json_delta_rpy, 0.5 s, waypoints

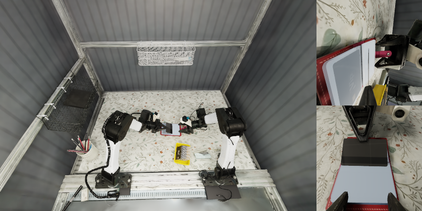R 340 -125 22, 8 88 -47, 100 -8 1, 53. L 336 -10 39, 4 -91 -40, -3 -40 91, 0. Camera -148 42 876, 64 -1 -77, -2 -100 -1

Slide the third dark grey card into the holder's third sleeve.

{"right": {"position": {"x": -5.8, "y": -2.8, "z": -11.5}, "rotation": {"roll": -2.5, "pitch": 1.5, "yaw": -0.5}}, "left": {"position": {"x": 1.3, "y": -1.6, "z": -3.2}, "rotation": {"roll": 0.4, "pitch": 0.1, "yaw": 0.6}}}
